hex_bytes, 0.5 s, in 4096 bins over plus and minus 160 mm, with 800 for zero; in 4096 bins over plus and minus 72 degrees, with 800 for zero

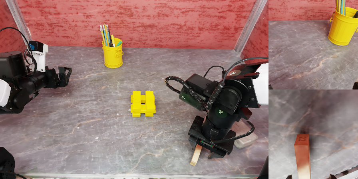R 203 450 240, 1 100 -2, 85 -2 -53, 39. L -269 378 504, 22 30 93, 97 -11 -20, 90. Camera 495, 2 68 73, 100 -2 0

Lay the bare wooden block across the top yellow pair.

8057F68BB8068017FF930800800800800800800000
